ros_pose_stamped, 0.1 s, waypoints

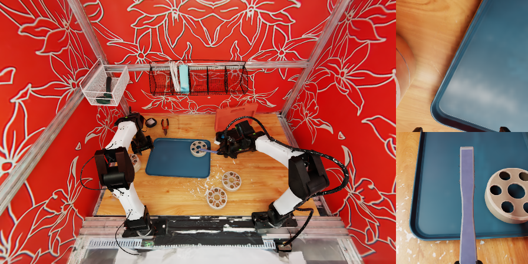R 312 -77 134, 12 75 -65, 99 -17 -1, 12. L 355 324 112, 1 -2 -100, 33 -94 3, 59. Camera -143 45 865, 64 -2 -77, -5 -100 -2
right_pose: {position: {x: 0.3116, y: -0.0766, z: 0.1335}, orientation: {x: -0.696, y: -0.584, z: -0.316, w: 0.272}}
right_gripper: {position: 0.0121}
left_pose: {position: {x: 0.3548, y: 0.3244, z: 0.1121}, orientation: {x: 0.986, y: 0.166, z: 0.005, w: 0.013}}
left_gripper: {position: 0.0592}

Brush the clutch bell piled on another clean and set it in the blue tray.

right_pose: {position: {x: 0.3115, y: -0.0766, z: 0.1340}, orientation: {x: -0.695, y: -0.587, z: -0.317, w: 0.268}}
right_gripper: {position: 0.0000}
left_pose: {position: {x: 0.3405, y: 0.3972, z: 0.1135}, orientation: {x: 0.989, y: 0.148, z: 0.008, w: 0.011}}
left_gripper: {position: 0.0597}
